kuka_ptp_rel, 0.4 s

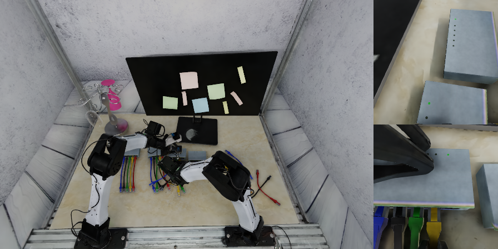R joints 54 117 63 -6 36 46, 339 -10 20, 72 -3 -69, -4 -100 0, 6. L joints -23 129 83 -11 45 47, 423 3 38, 9 -79 -60, -99 -11 -1, 14. Camera -146 -47 877, 67 -1 -74, -1 -100 -1

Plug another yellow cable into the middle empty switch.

R: PTP_REL {A1 -0.22, A2 0.23, A3 0.26, A4 0.12, A5 -0.11, A6 -0.25}
R: GRIP(0.0)
L: PTP_REL {A1 -0.01, A2 -0.05, A3 -0.11, A4 0.14, A5 -0.06, A6 -0.13}
L: GRIP(14.2)
